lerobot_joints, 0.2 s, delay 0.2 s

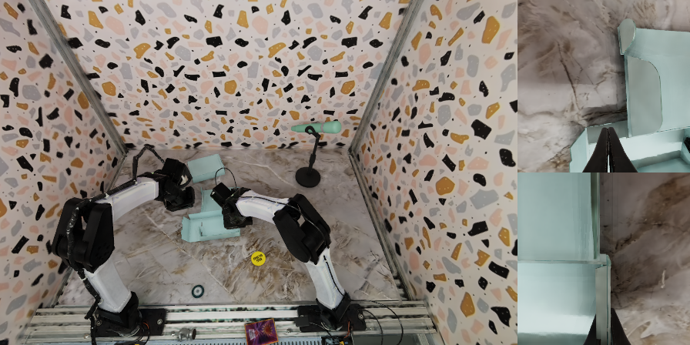R joints 46 120 86 -45 9 39, 321 -10 26, 26 2 -97, 12 -99 1, 5. L joints -15 104 72 -40 7 -26, 378 177 73, 28 -22 -94, 13 -96 26, 0. Camera -142 -67 858, 66 -3 -75, -2 -100 1
{"right_j1.pos": 46.4, "right_j2.pos": 120.4, "right_j3.pos": 86.3, "right_j4.pos": -44.8, "right_j5.pos": 9.1, "right_j6.pos": 38.6, "right_grip.pos": 6, "left_j1.pos": -15.5, "left_j2.pos": 104.0, "left_j3.pos": 72.0, "left_j4.pos": -39.5, "left_j5.pos": 7.5, "left_j6.pos": -26.3, "left_grip.pos": 0}

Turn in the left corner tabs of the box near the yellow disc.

{"right_j1.pos": 46.4, "right_j2.pos": 120.4, "right_j3.pos": 86.3, "right_j4.pos": -44.8, "right_j5.pos": 9.1, "right_j6.pos": 38.6, "right_grip.pos": 2, "left_j1.pos": -14.1, "left_j2.pos": 107.3, "left_j3.pos": 73.1, "left_j4.pos": -38.7, "left_j5.pos": 8.4, "left_j6.pos": -24.2, "left_grip.pos": 0}
